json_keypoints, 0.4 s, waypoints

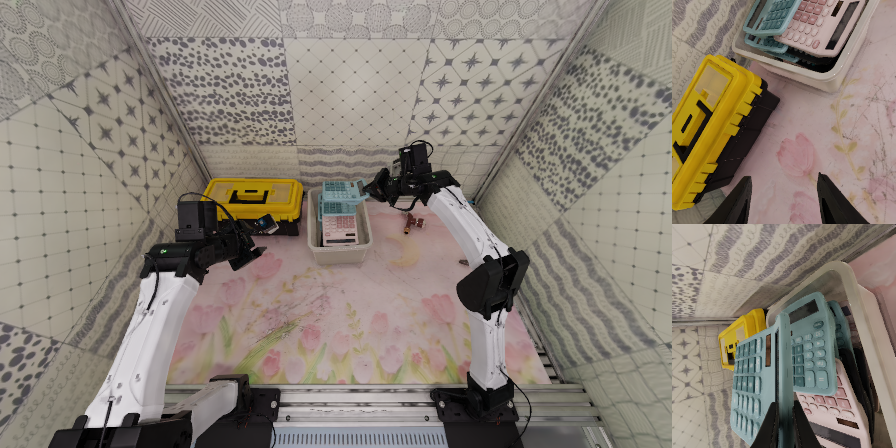R 531 -42 268, 50 64 -58, -17 -59 -79, 11. L 326 264 275, 64 -32 -69, -74 -51 -45, 49. Camera -44 60 799, 63 0 -77, 0 -100 0
{"right": {"points": [470.6, -118.8, 338.1, 533.4, -32.7, 280.8, 528.2, -50.9, 256.1]}, "left": {"points": [249.1, 302.5, 357.8, 301.1, 246.1, 259.4, 351.6, 281.1, 290.0]}}

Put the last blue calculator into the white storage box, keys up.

{"right": {"points": [474.1, -116.7, 330.1, 536.3, -35.2, 266.8, 532.7, -47.1, 251.1]}, "left": {"points": [249.0, 303.0, 357.2, 300.6, 246.4, 258.5, 352.0, 281.8, 289.6]}}
